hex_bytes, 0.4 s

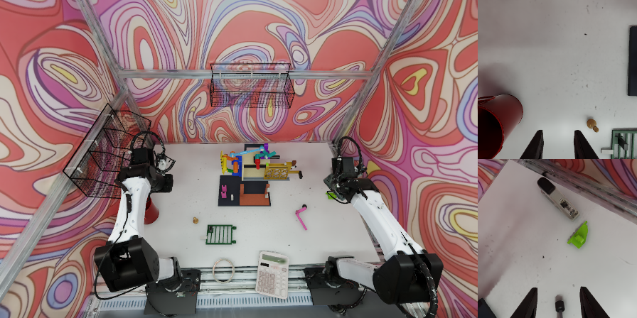R 414 698 442, 33 78 54, 60 26 -75, 38. L -292 690 426, 4 91 41, 100 -5 1, 27. Camera 890, 1 77 64, 100 -1 0

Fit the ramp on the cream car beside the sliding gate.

7FF7EFA465CB6D6A4F95B800800800800800800B2F
